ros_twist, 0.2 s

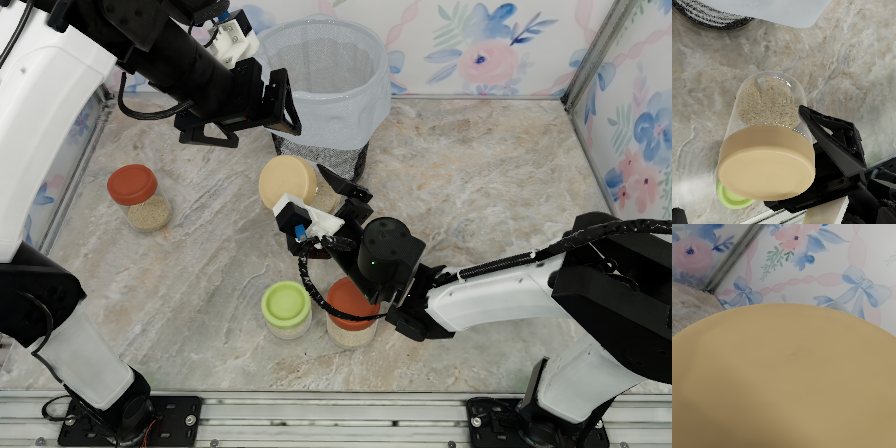R 280 43 211, 81 58 4, 42 -63 66, 83. L 275 92 336, 24 -44 -86, -18 -90 41, 94. Camera -121 -1 714, 56 0 -83, 1 -100 0

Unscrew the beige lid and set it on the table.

right_twist: {linear: {x: -0.002, y: -0.001, z: 0.000}, angular: {x: 0.00, y: 0.00, z: 0.00}}
right_gripper: {position: 0.067}
left_twist: {linear: {x: 0.000, y: 0.000, z: 0.000}, angular: {x: 0.00, y: 0.00, z: 0.00}}
left_gripper: {position: 0.094}
